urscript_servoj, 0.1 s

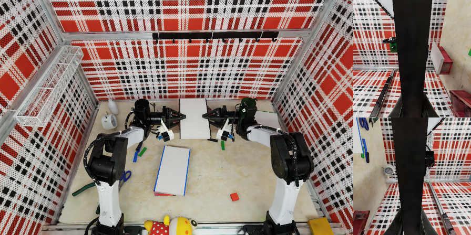R joints 10 115 71 42 -80 -91, 421 -67 239, 1 100 0, 0 0 100, 16. L joints -14 116 74 44 77 90, 418 31 239, -1 -100 0, 0 0 -100, 16. Camera -112 57 890, 63 0 -77, -1 -100 -1
servoj([0.1709, 2.0140, 1.2473, 0.7344, -1.4028, -1.5938]) # right
rq_move(210) # right
servoj([-0.2375, 2.0281, 1.2858, 0.7616, 1.3445, 1.5624]) # left
rq_move(210) # left

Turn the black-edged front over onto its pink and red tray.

servoj([0.1755, 2.0230, 1.2385, 0.7493, -1.4063, -1.5735]) # right
rq_move(255) # right
servoj([-0.2384, 2.0255, 1.2714, 0.7381, 1.3263, 1.5729]) # left
rq_move(255) # left
